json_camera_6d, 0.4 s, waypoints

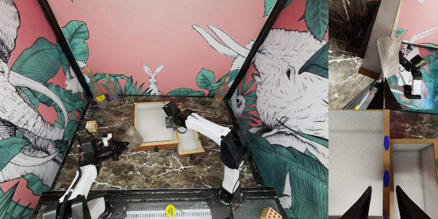R 49 84 903, -12 16 98, 99 -6 13, 50. L -204 186 773, 74 -24 63, 18 -83 -53, 0. Camera 869, 5 -64 -77
{"right": {"position": [0.049, 0.084, 0.903], "rotation": [-0.081, -0.985, 0.149, 0.990, -0.063, 0.126], "gripper": 0.050}, "left": {"position": [-0.204, 0.186, 0.773], "rotation": [-0.650, -0.507, 0.567, 0.181, -0.827, -0.532], "gripper": 0.000}}

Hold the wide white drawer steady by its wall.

{"right": {"position": [0.052, 0.081, 0.904], "rotation": [-0.079, -0.987, 0.142, 0.992, -0.063, 0.111], "gripper": 0.050}, "left": {"position": [-0.202, 0.196, 0.770], "rotation": [-0.639, -0.506, 0.579, 0.174, -0.829, -0.532], "gripper": 0.000}}
